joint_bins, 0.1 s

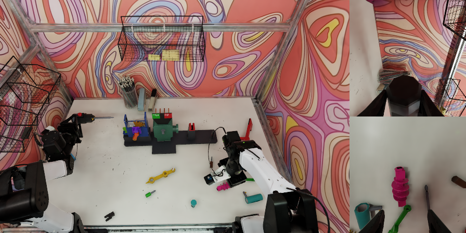R joints 8 75 50 -62 1 -103, 207 -280 74, 3 0 -100, 94 34 3, 58. L joints 16 90 33 53 14 -88, 434 384 182, 100 3 -8, 8 0 100, 46. Camera -129 -56 880, 64 0 -77, -1 -100 0

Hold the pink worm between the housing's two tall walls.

128 128 128 128 128 128 163 128 128 128 129 129 128 85
